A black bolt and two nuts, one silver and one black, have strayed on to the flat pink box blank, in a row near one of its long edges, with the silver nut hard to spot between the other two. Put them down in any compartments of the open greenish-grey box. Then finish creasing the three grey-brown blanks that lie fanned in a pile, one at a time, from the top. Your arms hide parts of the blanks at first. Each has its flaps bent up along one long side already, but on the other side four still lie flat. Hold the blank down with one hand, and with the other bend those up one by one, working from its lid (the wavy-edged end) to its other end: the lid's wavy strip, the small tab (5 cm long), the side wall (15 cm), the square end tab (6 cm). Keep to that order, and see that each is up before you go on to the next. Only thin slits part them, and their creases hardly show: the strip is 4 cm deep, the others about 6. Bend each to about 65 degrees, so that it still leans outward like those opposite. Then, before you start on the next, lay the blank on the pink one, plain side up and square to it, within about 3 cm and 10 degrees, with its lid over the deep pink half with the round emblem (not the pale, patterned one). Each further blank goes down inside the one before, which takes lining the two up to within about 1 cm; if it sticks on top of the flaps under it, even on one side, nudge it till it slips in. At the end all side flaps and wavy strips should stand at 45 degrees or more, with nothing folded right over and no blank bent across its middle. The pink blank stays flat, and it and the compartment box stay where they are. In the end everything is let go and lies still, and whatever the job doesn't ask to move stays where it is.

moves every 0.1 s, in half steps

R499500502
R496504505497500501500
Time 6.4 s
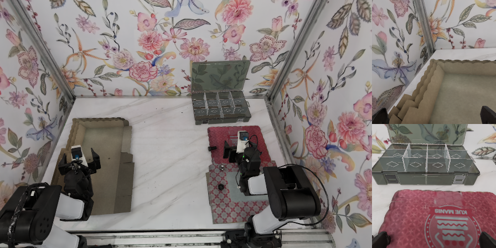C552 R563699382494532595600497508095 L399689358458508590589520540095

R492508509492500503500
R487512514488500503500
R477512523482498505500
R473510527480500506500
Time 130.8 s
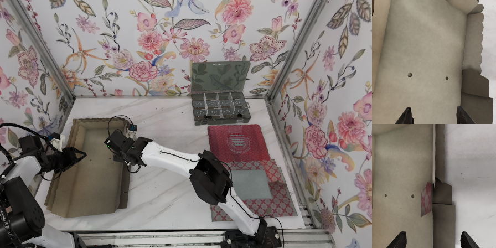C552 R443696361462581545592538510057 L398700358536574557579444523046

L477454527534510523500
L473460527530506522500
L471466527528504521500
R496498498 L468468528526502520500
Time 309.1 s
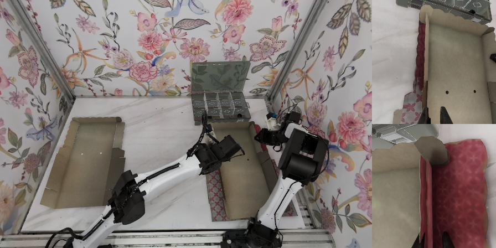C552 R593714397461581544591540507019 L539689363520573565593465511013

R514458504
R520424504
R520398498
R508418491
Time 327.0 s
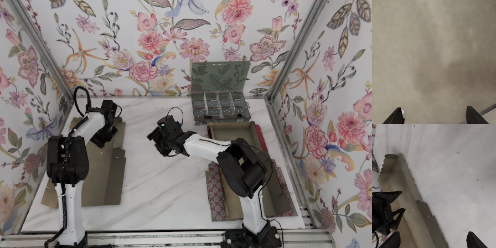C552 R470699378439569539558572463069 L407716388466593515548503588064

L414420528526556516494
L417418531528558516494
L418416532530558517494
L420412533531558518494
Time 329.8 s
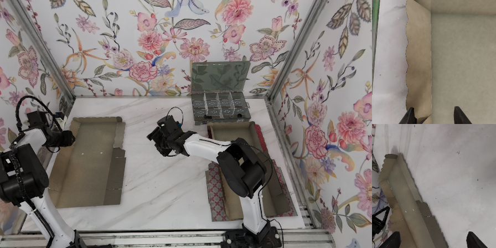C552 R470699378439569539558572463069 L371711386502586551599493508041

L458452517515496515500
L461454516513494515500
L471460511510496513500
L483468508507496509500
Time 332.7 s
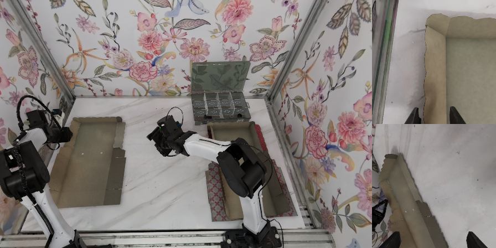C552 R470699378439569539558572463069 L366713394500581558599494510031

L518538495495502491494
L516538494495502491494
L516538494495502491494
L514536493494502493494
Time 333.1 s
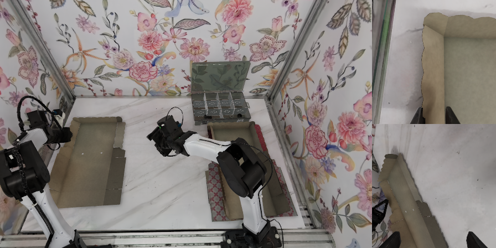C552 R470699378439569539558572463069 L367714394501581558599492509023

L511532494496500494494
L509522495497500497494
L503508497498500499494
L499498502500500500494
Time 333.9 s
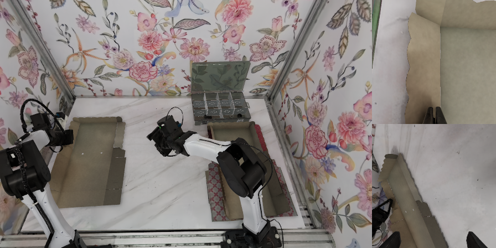C552 R470699378439569539558572463069 L368718393503583556599490509002

hold
hold
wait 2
L507496503
L515496506499502497500
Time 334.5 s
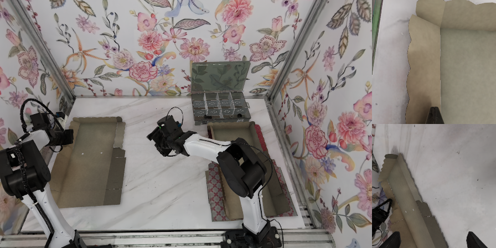C552 R470699378439569539558572463069 L368717394503582557599490509000

L520496504500504496500
L525496507501504494500
L539498510500508485500
L551500513499510478500
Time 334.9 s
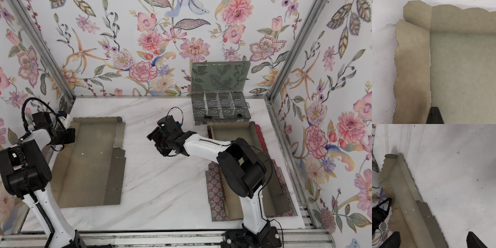C552 R470699378439569539558572463069 L372717395507582557599487506000

L561500515499514473500
L568502514498514471500
L571504511496516470500
L571504511496516470500
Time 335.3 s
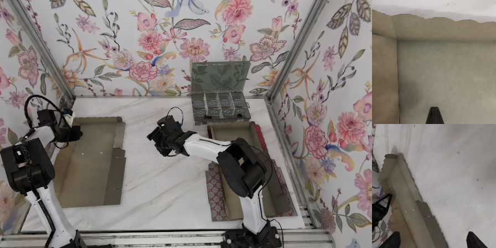C552 R470699378439569539558572463069 L380717399521580557597475499000

L572502510497516472500
L571502507496514474500
L572502505495514476500
L569500506494514478500
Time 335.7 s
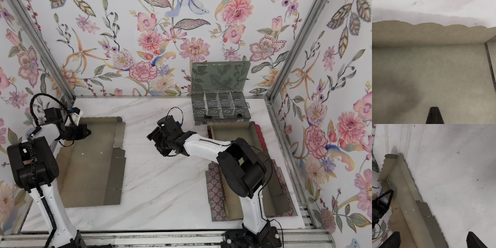C552 R470699378439569539558572463069 L390717402534577554593464492000

L567502505496514483500
L562502503495514487500
L546502498495510491500
L538502499496508494500
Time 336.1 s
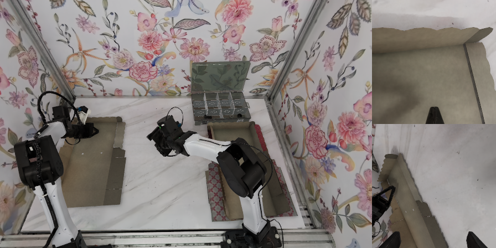C552 R470699378439569539558572463069 L398717403541575551590459487000

L532502496496506494500
L532502496497506497500
L531502498497506497500
L524504495497504497500
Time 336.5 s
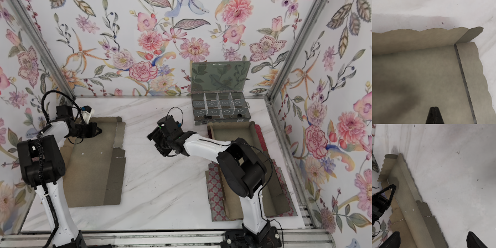C552 R470699378439569539558572463069 L402717404543575550590459484000

L521504496497504497500
L519504495497504497500
L523504497497504497500
L526506496497506497500
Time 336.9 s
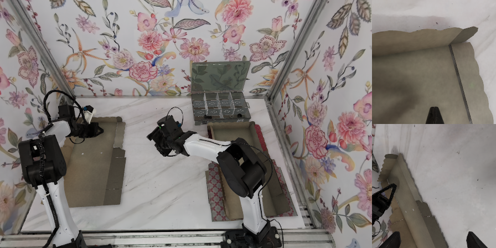C552 R470699378439569539558572463069 L404717404544575549589458483000

L521506496497504497500
L513506495
L507504494
L507504494
L507504494
L507504494
L504504495
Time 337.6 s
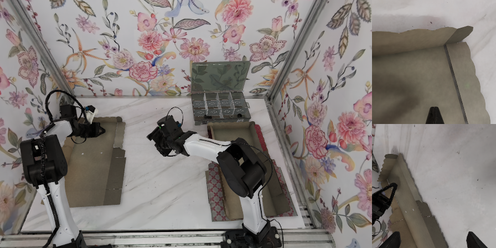C552 R470699378439569539558572463069 L406717404545575549589458482000

L504504495
L504504495
L504504495
L504504495
L502504496
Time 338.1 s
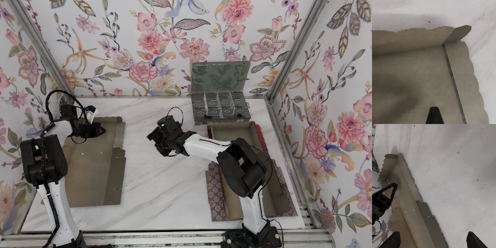C552 R470699378439569539558572463069 L406717404546575548589457482000

L500504496
L499504497
L499504497
L499504497
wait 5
L482474492499494506540
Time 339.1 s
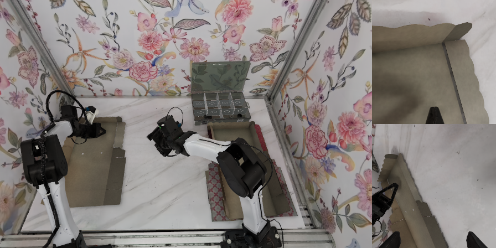C552 R470699378439569539558572463069 L407718403546575548588457482008

L461448483500490515540
L438438477502484525536
L412422477507478534514
L414420487512480533507
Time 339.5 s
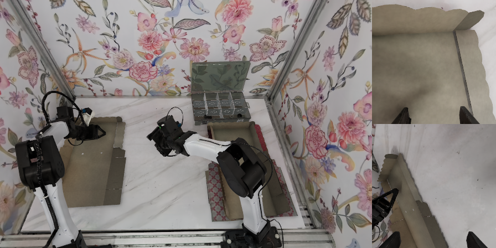C552 R470699378439569539558572463069 L401716399539579547592462489052

L407430488513480536500
L406446485509478539500
L412456486508482536500
L403450488511480540500
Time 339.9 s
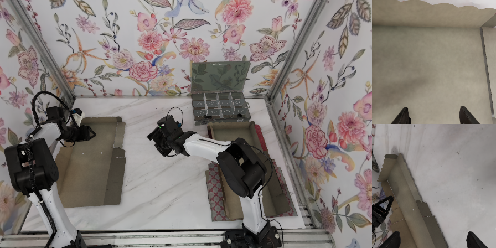C552 R470699378439569539558572463069 L390714394525584549596472498052

L397442492516480544500
L403440493516480544500
L409442500516484539500
L417446505515488535500
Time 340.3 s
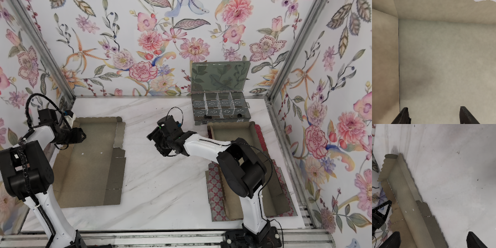C552 R470699378439569539558572463069 L380713391510586551599485506052

L428450506514490528500
L437456505514494523500
L445458507513496521500
L452462510512498518500
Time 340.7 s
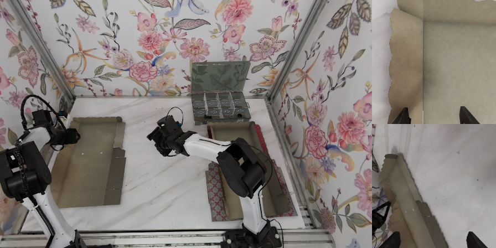C552 R470699378439569539558572463069 L373713390505585552599489508052

L463464510511498516500
L463466510511498516500
L462468512511498514500
L460472511510498513500
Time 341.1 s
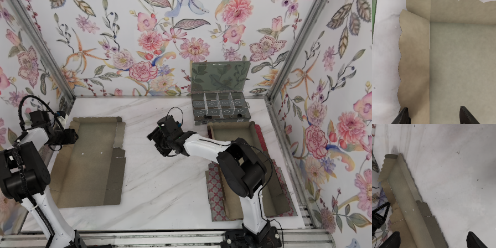C552 R470699378439569539558572463069 L371713390504585553599490509052

L458476510510498513500
L464476513510500513500
L470476513508500512500
L476478516509500510500
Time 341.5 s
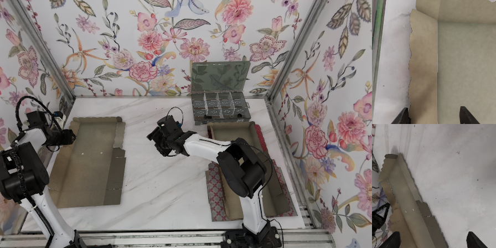C552 R470699378439569539558572463069 L369713389503585553599491509052

L478478516509500510500
L478478516509500510500
L478478516509500510500
L478478515507500509500
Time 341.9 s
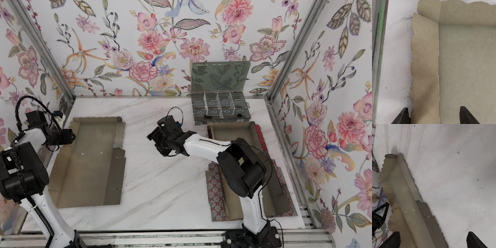C552 R470699378439569539558572463069 L368712390502584554599492508052

L482482512505498509500
L489488506504498506500
L496498500
hold
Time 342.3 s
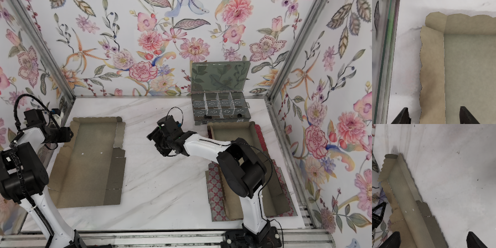C552 R470699378439569539558572463069 L366710392499582557600496508052

hold
L502502494
L502502494
L504502495
L504502495
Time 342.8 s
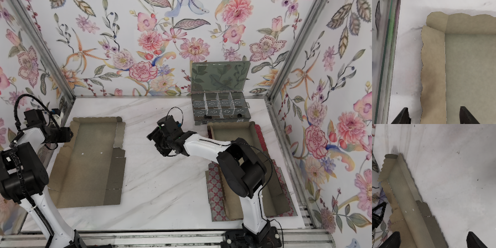C552 R470699378439569539558572463069 L366710392498583556600496509052

L503500497
hold
L500496500
L500496500
L498504506499500497500
L495514511501500494500
L494522515501500494500
L493532517500500491500
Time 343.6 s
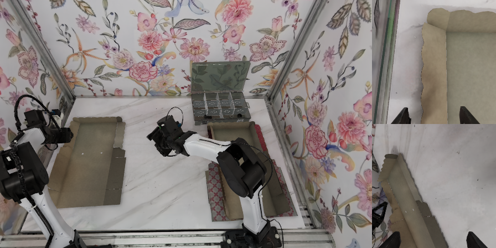C552 R470699378439569539558572463069 L365712392499583556599495509052

L495528515501502492500
L500524515503502493500
L503518514505502493500
L503518514505502493500
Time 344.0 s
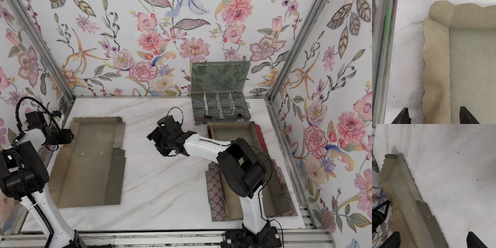C552 R470699378439569539558572463069 L365714392500583556599494509052

L504526511503502493500
L506534507501500492500
L505538504500500491500
L506534502499500493500
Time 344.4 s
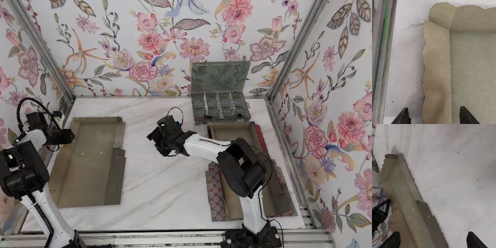C552 R470699378439569539558572463069 L365716393500582557599494509052

L506530502499500493500
L506524501499500493500
L506522501499500493500
L506522501499500493500
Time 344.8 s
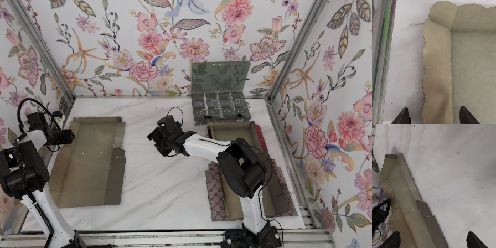C552 R470699378439569539558572463069 L365717394500582557599494509052

L507524499499500493500
L507520499499500493500
L505514498
L502504501
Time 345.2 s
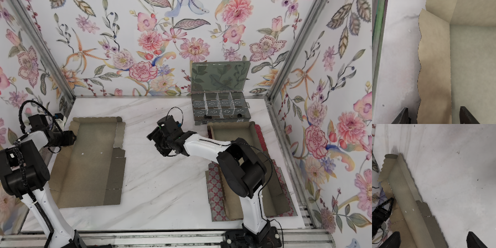C552 R470699378439569539558572463069 L366720393503583556599491509052

hold
hold
hold
L508498501499500497500
L516496503500500496500
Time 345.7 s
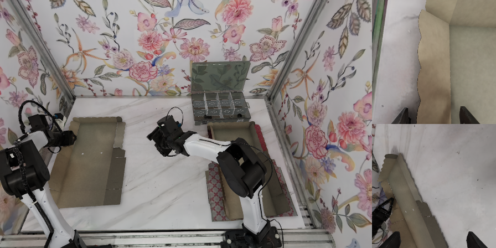C552 R470699378439569539558572463069 L366720393503582557599490509052

L523492501500500489500
L530490502501502483500
L532484501501502477500
L535480500500502470500
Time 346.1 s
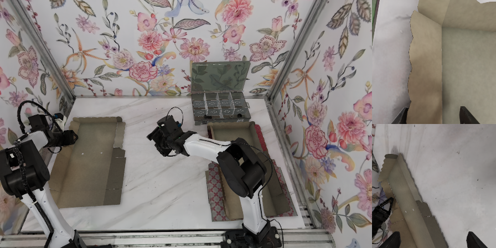C552 R470699378439569539558572463069 L369719394509581558598482509052

L534478502502502466500
L531476505502502466500
L525482502500502470500
L528486501500502470500
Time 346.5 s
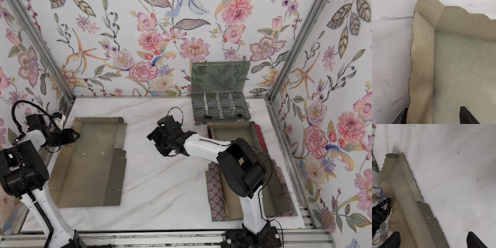C552 R470699378439569539558572463069 L372717394521578559594468509052

L530486500499502467500
L530486500499502467500
L522486501500502476500
L518488499500502485500
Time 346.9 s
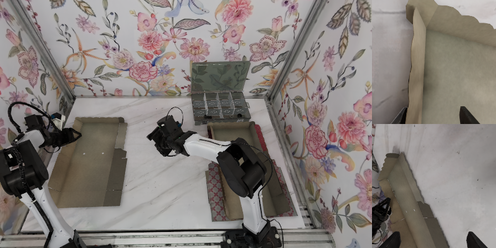C552 R470699378439569539558572463069 L374716394530574560590457509052

L513488499500502491500
L509490500
L507492499
L506492501
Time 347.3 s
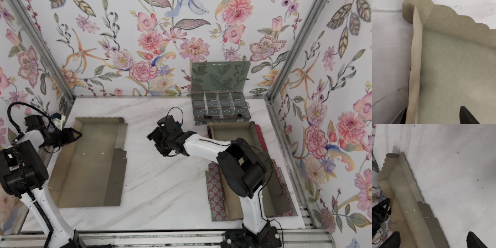C552 R470699378439569539558572463069 L375716394532574559589454508052

L504492500
L504492502
L502496501
hold
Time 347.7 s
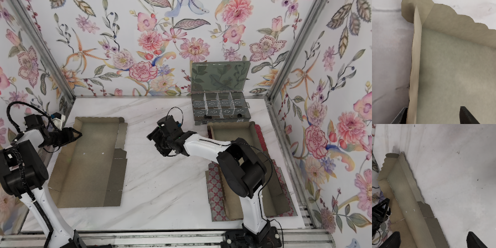C552 R470699378439569539558572463069 L376715394533574559588454508052

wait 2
L504506502499506506500
L506514501499510513500
L503518503499512513495
L501522503500512511495
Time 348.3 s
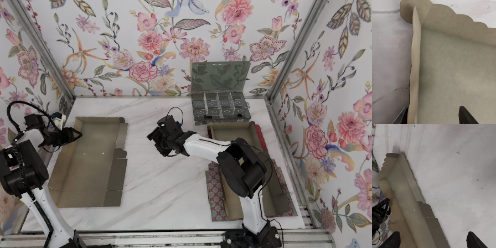C552 R470699378439569539558572463069 L376715394534574558589455506049

L499524506498512510494
L500522504499512508494
L498516506499512506494
L498514504499512506494
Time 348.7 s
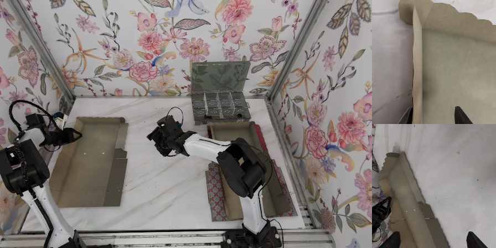C552 R470699378439569539558572463069 L375717396534575557590457502041

L501512503498508504494
L503510499498506504494
L510508498499506502494
L515506500499506502494
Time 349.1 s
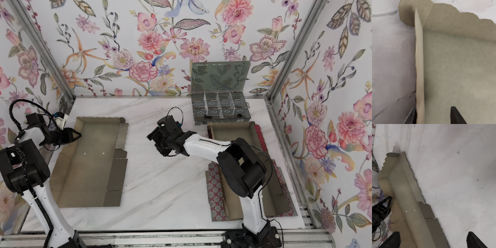C552 R470699378439569539558572463069 L375718396535575556591458500032

L521506502499506502494
L524506504499508502494
L539506506499510502494
L551504507499512502494
